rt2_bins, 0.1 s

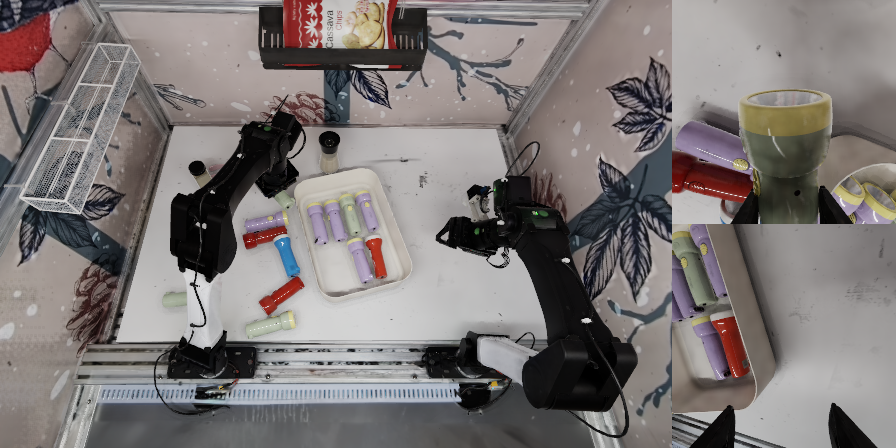R 253 -254 167, 28 37 -89, -5 -92 -39, 60. L 421 173 119, 15 10 -98, 63 -78 2, 36. Camera -90 32 911, 46 -2 -89, 0 -100 2

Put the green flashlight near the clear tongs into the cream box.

0 128 128 128 128 128 128 89 111 112 129 128 128 118 213
